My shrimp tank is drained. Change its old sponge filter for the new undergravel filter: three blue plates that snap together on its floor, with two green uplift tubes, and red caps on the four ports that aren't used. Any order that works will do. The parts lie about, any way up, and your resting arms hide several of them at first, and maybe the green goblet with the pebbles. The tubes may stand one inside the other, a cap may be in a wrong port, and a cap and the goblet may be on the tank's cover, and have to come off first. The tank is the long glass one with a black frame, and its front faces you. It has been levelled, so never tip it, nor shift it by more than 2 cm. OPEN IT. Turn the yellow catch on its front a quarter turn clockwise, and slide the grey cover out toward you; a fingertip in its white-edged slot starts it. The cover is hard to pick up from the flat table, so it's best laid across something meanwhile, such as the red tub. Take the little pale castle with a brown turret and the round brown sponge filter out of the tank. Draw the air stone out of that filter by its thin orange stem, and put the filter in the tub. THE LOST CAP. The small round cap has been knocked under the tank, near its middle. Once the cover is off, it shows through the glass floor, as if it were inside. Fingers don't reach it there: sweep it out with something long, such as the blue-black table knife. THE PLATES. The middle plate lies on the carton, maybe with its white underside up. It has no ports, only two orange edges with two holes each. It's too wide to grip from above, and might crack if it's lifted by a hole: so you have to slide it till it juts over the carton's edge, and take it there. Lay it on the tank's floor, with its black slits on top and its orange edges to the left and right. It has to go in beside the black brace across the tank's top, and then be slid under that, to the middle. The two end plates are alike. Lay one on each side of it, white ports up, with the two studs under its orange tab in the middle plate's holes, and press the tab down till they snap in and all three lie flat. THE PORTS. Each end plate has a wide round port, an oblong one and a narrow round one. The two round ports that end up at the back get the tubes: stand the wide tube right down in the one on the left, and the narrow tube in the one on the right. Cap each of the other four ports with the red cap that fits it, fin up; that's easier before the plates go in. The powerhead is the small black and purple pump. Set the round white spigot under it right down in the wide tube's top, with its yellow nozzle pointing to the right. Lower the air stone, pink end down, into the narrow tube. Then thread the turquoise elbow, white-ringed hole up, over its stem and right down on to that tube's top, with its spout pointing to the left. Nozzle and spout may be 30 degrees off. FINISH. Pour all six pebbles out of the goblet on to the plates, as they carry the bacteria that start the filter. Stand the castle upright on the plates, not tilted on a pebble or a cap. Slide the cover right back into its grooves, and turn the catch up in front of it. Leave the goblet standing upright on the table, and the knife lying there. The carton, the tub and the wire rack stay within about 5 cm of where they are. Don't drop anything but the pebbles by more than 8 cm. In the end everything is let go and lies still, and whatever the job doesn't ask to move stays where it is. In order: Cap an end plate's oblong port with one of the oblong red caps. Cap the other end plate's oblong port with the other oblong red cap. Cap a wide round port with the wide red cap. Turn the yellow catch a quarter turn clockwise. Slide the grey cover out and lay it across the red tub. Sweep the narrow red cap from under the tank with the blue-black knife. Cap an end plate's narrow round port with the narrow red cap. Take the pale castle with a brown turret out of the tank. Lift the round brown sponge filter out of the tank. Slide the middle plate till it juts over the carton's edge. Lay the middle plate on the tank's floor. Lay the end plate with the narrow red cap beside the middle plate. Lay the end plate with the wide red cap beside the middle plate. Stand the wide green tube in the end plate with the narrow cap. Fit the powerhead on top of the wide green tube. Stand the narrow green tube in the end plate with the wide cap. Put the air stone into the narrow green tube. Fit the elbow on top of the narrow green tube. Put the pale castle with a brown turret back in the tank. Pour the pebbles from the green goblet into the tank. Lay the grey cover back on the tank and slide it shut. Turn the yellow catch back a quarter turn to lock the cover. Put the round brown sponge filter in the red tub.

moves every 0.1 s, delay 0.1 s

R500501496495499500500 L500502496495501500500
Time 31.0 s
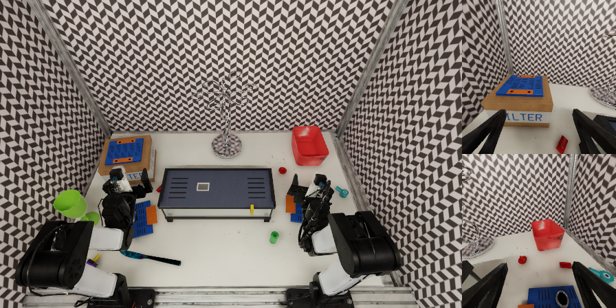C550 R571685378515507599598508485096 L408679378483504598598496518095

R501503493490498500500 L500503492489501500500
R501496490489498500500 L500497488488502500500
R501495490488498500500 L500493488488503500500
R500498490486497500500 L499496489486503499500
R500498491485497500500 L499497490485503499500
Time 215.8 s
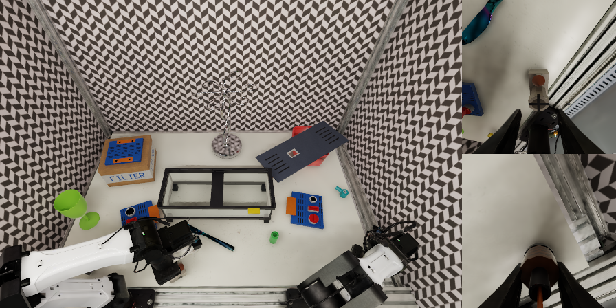C550 R607716311513596523587500451048 L452701303499600501551501414051

R499500500500500500518
R499500500500500500518
R499500500500500500512
hold
hold
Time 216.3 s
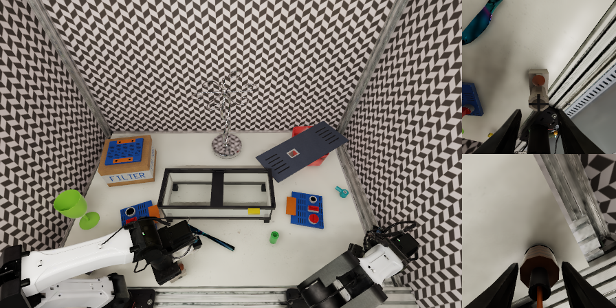C550 R607716311513596523587500451065 L452701303499600501551501414051

hold
R496492496499500501500 L491494514502504499495
R493483493499500502500 L481488527504509499495
R494475492 L469478547508512497490
R499469494500500499500 L462470558511515496490
R501476497 L458467563513517496490
R498487498 L457467564513519497490
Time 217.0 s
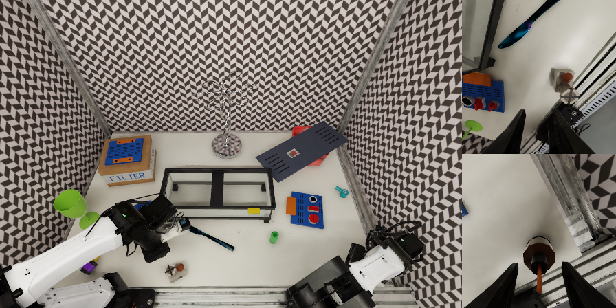C550 R606710310514596523587500450065 L443694319503600509551506414037

R498494499 L458470563513520498490
R500495500 L461471565513520497490
R502495500 L465476570513519498490
R502494501 L467478574514518499490
R503495501 L469483579514516502490
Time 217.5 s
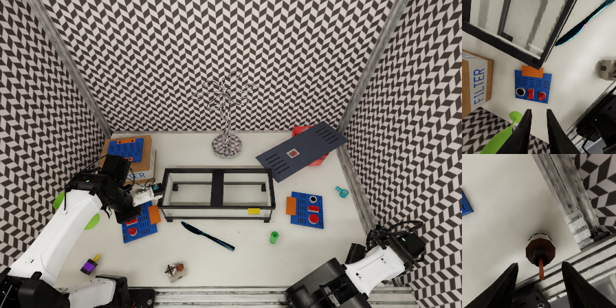C550 R605708309512597523587501450065 L422682345506597524543519412018

R502496501 L469486582515514503492
L470491584515512506494
L470495586515510507495
L470497586515509508495
L468498587515507509500
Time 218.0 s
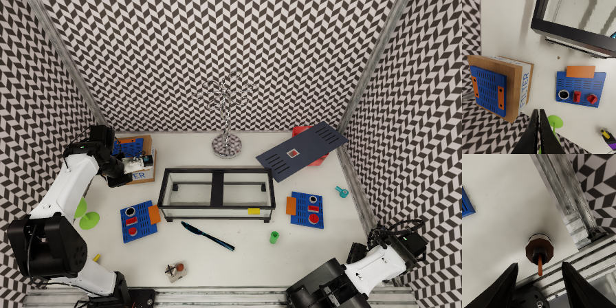C550 R605707309513597523587500451065 L409678376503593536531534411000

L466497586515506510500
L464497586515506511500
L464498585515505511505
L463499583514505511500
L465499578513504511500
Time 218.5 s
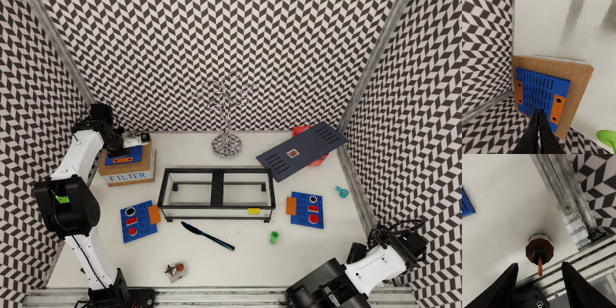C550 R605707309513597523587500451065 L397678409495586551521551416000

L467499573512504510500
L476511550509503507500
L483523528504502504500
L490524509
L493516507
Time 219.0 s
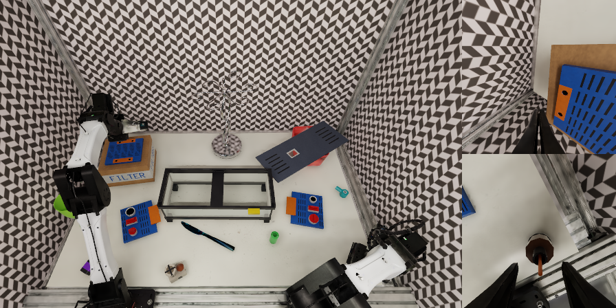C550 R605707309513597523587500451065 L389680430490579561513561422000

L493513506
L493512505
L493513504
L494513504
L494512503
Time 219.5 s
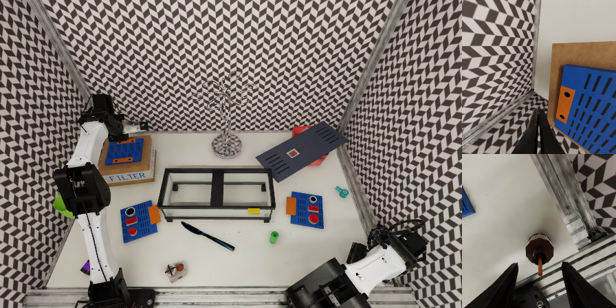C550 R605707309513597523587500451065 L388681431489578561512562423000

L496509502
L499504501
hold
L502497501
L502498500
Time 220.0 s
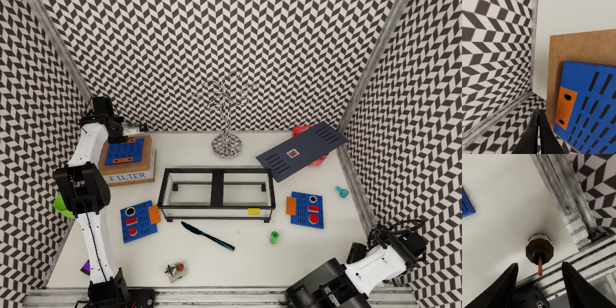C550 R605707309513597523587500451065 L387684432489579561512562422000

L502498500
L502498500
L502498500
L502498500
L502498500
L501498500
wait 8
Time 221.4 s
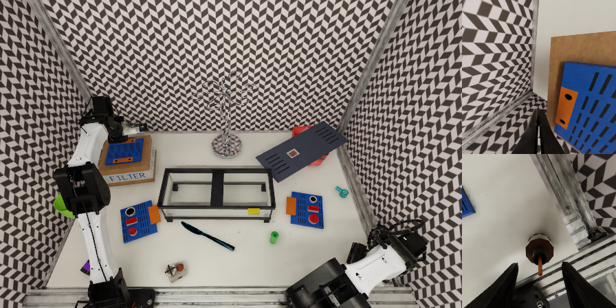C550 R605707309513597523587500451065 L387684432489578561512562422000

hold
L501506501501500500500
L501512501
L502519499
L503521497
L503510489498499500500
L503499482495499500500
L504499472490499499500
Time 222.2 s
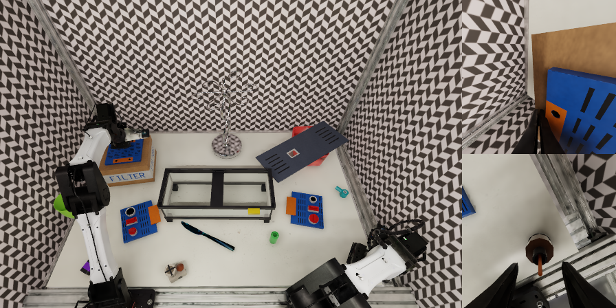C550 R605707309513597523587500451065 L387692431490579560512561421000

L505500465488499498500
L505500468488499499500
L505501468488499499500
L504503469489499499500
L504503469488499499500
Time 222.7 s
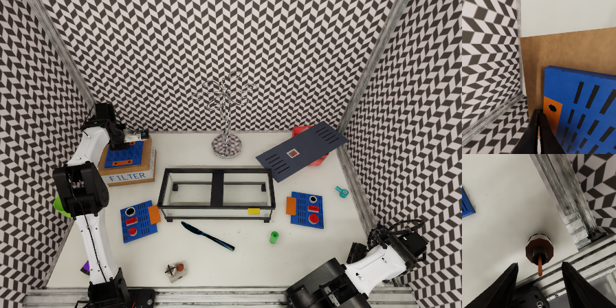C550 R605707309513596523587500451065 L388691426491583555513555418000

L504504470489499499500
L503504471489499499500
L503504471489499499500
L503504470489499499500
L503503470489499499500
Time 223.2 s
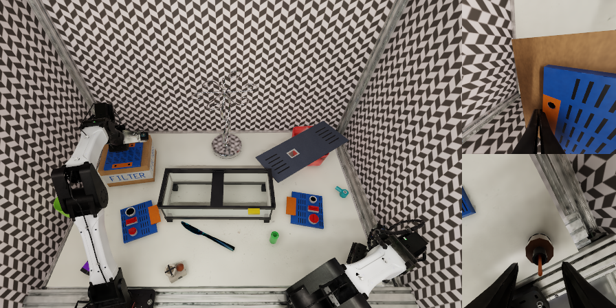C550 R605707309513596523587500451065 L389690423491586551513552415000

L503503473490499499500
L502504476491499500500
L502504478492499500500
L502504479492499500500
L501504479492499500500
